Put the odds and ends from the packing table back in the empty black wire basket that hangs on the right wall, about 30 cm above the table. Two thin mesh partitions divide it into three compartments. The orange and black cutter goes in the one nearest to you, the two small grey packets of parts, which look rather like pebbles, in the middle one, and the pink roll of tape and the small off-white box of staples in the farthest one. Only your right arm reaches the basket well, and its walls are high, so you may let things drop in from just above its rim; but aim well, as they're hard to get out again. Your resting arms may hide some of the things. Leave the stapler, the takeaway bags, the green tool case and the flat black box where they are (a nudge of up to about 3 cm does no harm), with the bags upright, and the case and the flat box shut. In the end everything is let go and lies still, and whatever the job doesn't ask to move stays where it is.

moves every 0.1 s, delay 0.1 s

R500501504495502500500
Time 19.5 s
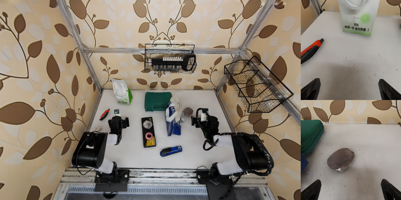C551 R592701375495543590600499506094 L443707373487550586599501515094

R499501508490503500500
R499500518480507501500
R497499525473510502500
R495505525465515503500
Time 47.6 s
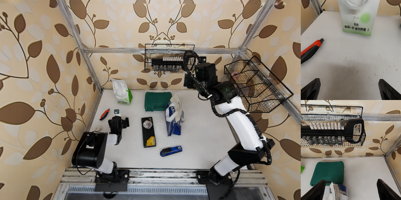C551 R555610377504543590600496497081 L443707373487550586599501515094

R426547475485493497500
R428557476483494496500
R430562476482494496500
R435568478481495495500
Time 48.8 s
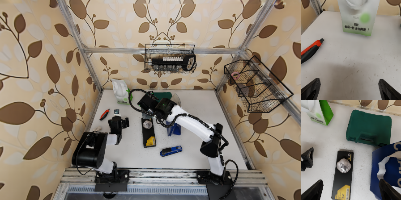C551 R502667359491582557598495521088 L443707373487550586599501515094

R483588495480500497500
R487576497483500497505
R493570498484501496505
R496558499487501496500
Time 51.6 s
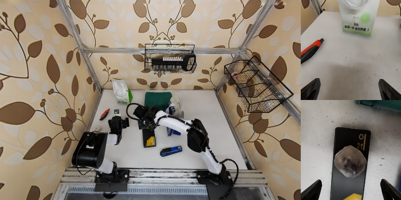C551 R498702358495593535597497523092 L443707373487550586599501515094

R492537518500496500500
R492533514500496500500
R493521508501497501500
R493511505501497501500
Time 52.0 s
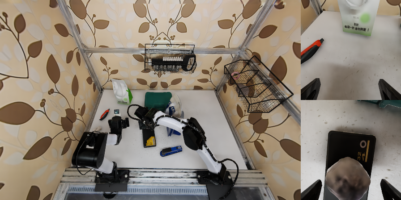C551 R497711362496594534597496524092 L443707373487550586599501515094

R494506504501497501500
R495505503
R495505503
R496506503
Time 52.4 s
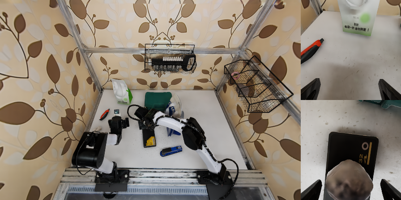C551 R497711363495593535597496524092 L443707373487550586599501515094

R497506502
R498505501
R499502501
hold
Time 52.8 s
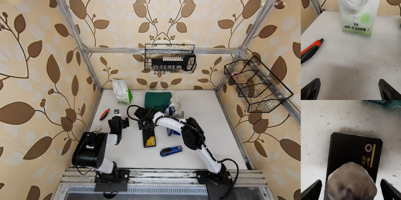C551 R496713363494593535596496526092 L443707373487550586599501515094

hold
hold
R500501501500501500495
R500502501500501500495
R500502501500501500460
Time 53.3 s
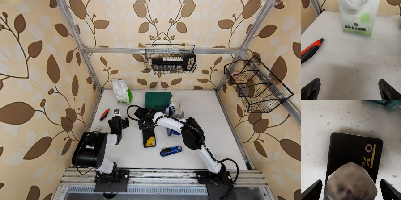C551 R496713363494594535596496526088 L443707373487550586599501515094

R500500501500501501460
R499499501500501501460
R499498501500501501460
R500499500500501501460
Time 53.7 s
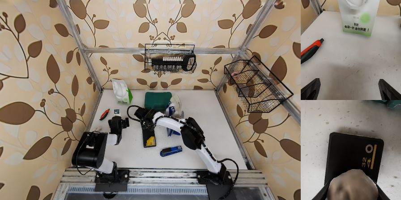C551 R496714363494594535596496526056 L443707373487550586599501515094

R499499500500501501460
R500486498
R501475496
R503448494503500501490
R503424493506500502490
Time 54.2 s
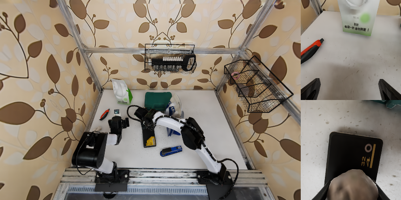C551 R496711363495594534596496526056 L443707373487550586599501515094

R506403493511500503490
R509386494516501505490
R511380493520501505490
R514383493522501504490
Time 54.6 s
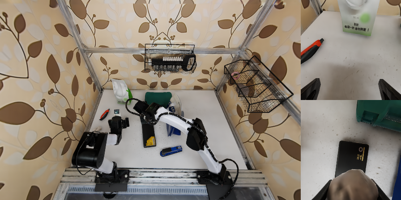C551 R496685364489589544597499526056 L443707373487550586599501515094

R519390495522502503490
R525396496523503501490
R538401499523505500490
R549404501523507498490
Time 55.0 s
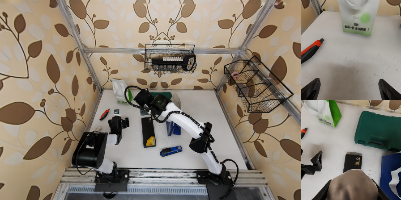C551 R497654365484576563597501524056 L443707373487550586599501515094

R564415503522510496490
R575419506522512496490
R585435509519515493490
R589435514521517496490
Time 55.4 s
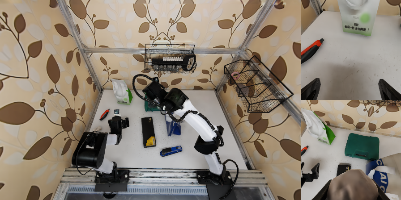C551 R515633366492565576599495515056 L443707373487550586599501515094

R591438516521518498490
R590442515521518499490
R589445515520518499490
R589450515520519499490
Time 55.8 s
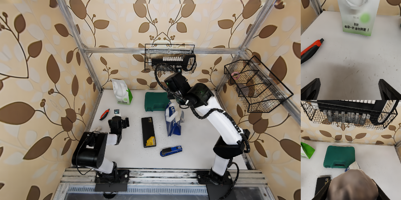C551 R544619371509553585599491495056 L443707373487550586599501515094

R589456514518519498490
R589459513518518498490
R588459512518518498490
R587459511518517498490
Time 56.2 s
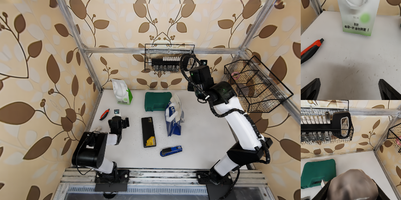C551 R574612377529542586596489473056 L443707373487550586599501515094

R585460510517516498490
R583463510516515498490
R581469510515514498490
R579474511514513498490
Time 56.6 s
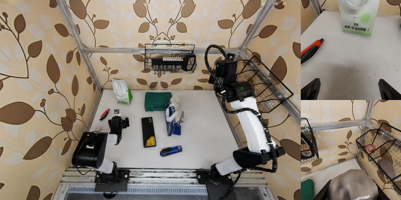C551 R605605382550532581586491450056 L443707373487550586599501515094

R576482510512512498490
R572486510512512498490
R561496512509510498490
R553505514506508499490
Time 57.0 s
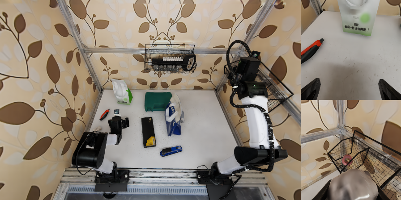C551 R632604383565525572575495434056 L443707373487550586599501515094

R542509514504505499490
R536508511504504499490
R525502508504503499490
R518498506505502499490
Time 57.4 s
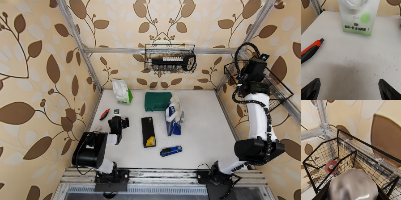C551 R647611386570527566569494428056 L443707373487550586599501515094

R508494505505500498490
R503491503505499498490
R500490502505499498490
R499491501504499498490
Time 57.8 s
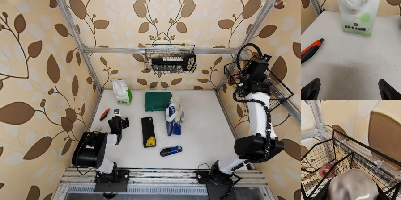C551 R649612387571526565569495427056 L443707373487550586599501515094

R499492500503499498490
R499492500503499499490
R499493499503499499490
R499493499
